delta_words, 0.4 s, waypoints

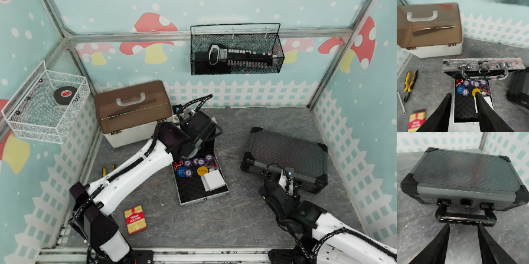R 301 776 351, 27 59 76, 96 -8 -28, 44. L -64 614 461, -17 70 69, 97 0 24, 38. Camera 883, -1 78 62, 100 1 0

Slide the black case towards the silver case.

R right 8 up 19 away 8 cw 5 tipleft 5 open 1 L left 4 up 11 away 26 tipaway 1 tipleft 1 close 1
